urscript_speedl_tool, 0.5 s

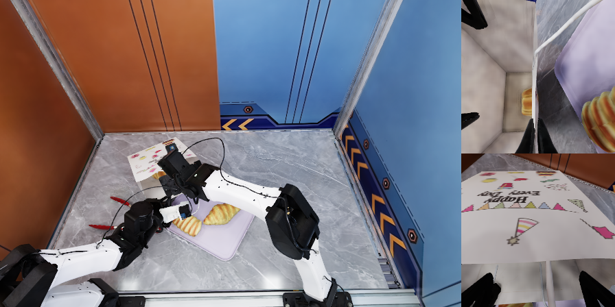R -176 683 499, -33 69 65, 87 -4 48, 94. L -225 746 450, 23 36 91, 21 89 -40, 2. Camera 863, -1 75 66, 100 1 0

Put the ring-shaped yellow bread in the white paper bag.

speedl(in_tool([0.028, 0.033, -0.109, 0.01, -0.02, -0.02]), a=5) # right
rq_move(2) # right
speedl(in_tool([0.000, -0.049, 0.004, -0.08, 0.00, -0.16]), a=5) # left
rq_move(255) # left
